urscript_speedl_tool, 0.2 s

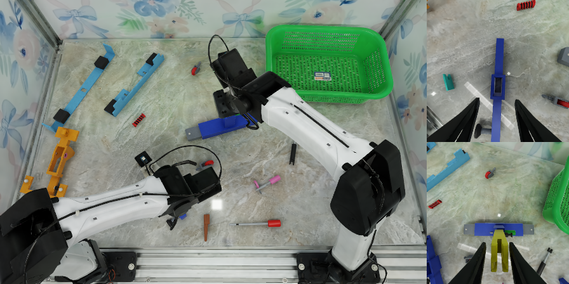R 36 684 408, -16 87 48, 95 0 30, 39. L -142 773 196, -32 86 39, 78 2 62, 59. Camera 844, -1 92 39, 100 1 0

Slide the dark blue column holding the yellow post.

speedl(in_tool([0.000, 0.003, -0.001, 0.00, 0.01, 0.01]), a=5) # right
rq_move(255) # right
speedl(in_tool([0.000, 0.000, 0.000, 0.00, 0.00, 0.00]), a=5) # left
rq_move(96) # left
